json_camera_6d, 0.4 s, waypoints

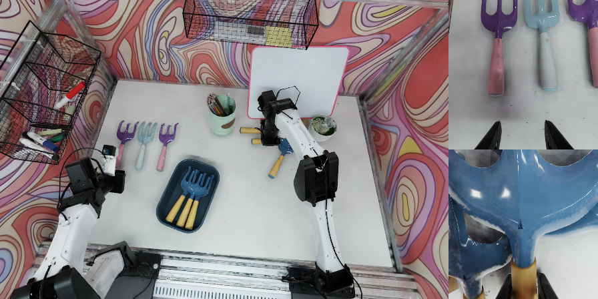R 174 -33 948, 3 37 93, -1 93 -37, 22. L -365 79 805, -2 -24 97, 99 14 6, 43. Camera 857, 2 -43 -90
{"right": {"position": [0.174, -0.033, 0.948], "rotation": [1.000, 0.000, -0.031, -0.012, 0.929, -0.371], "gripper": 0.022}, "left": {"position": [-0.365, 0.079, 0.805], "rotation": [0.148, -0.960, -0.236, 0.989, 0.138, 0.059], "gripper": 0.043}}

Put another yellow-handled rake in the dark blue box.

{"right": {"position": [0.155, -0.055, 0.903], "rotation": [1.000, 0.010, -0.010, -0.013, 0.961, -0.275], "gripper": 0.000}, "left": {"position": [-0.364, 0.079, 0.804], "rotation": [0.148, -0.960, -0.239, 0.989, 0.137, 0.063], "gripper": 0.043}}
